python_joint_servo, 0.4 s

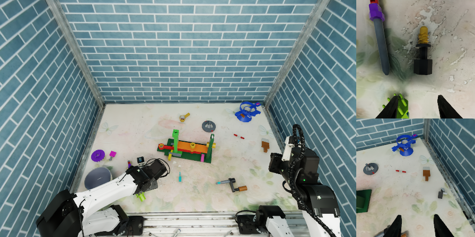R joints -1 32 52 -56 12 9, 199 -345 268, 78 -22 -59, -28 -96 -1, 42. L joints -46 67 33 -47 -18 -60, 171 205 59, 33 11 -94, 28 -96 -1, 54. Camera -126 62 903, 64 -1 -77, -1 -100 1
right.servo_j([-0.023, 0.562, 0.904, -0.982, 0.207, 0.161])
right.gripper.move(0.042)
left.servo_j([-0.799, 1.163, 0.578, -0.823, -0.321, -1.053])
left.gripper.move(0.054)

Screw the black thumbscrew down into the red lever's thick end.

right.servo_j([-0.135, 0.498, 0.941, -0.988, 0.068, 0.029])
left.servo_j([-0.811, 1.144, 0.565, -0.762, -0.399, -1.015])
